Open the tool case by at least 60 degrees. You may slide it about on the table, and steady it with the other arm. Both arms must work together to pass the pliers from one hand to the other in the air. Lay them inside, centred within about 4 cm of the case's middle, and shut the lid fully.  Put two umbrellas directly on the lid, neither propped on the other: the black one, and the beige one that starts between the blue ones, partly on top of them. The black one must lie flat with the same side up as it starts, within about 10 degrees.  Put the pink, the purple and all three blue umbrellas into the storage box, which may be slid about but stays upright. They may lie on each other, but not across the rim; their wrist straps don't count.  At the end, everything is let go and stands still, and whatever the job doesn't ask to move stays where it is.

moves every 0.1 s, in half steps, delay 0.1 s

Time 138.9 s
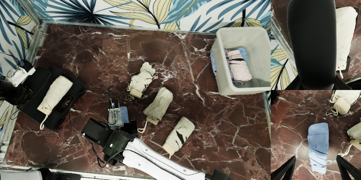C571 R487670271496592539599499514093 L401656302513597521587499451046

L499470520512504495500
L499470520512504495500
L504470515512504495500
R497498501 L510470512512504495500
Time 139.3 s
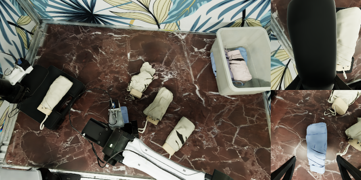C571 R488670271498592540599497513093 L399656303513597522587499451046

R496496503 L515468510512504495500
R495496502 L515468510512504495500
R495496502 L515468510512502495500
L515468510512502495500
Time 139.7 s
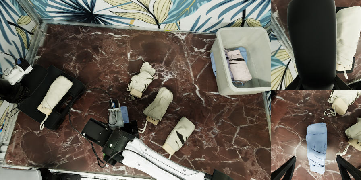C571 R488670271498592540599497513093 L398656304513597522587499450046

L514470507509502495500
L512474503508502497500
L509480500505502498500
L507484499
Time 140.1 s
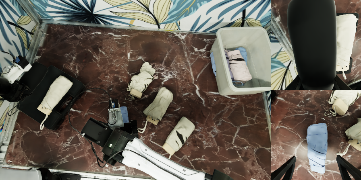C571 R487670272497592540599497513093 L400654305516596524586499450046

L503490499
L500494500
hold
hold
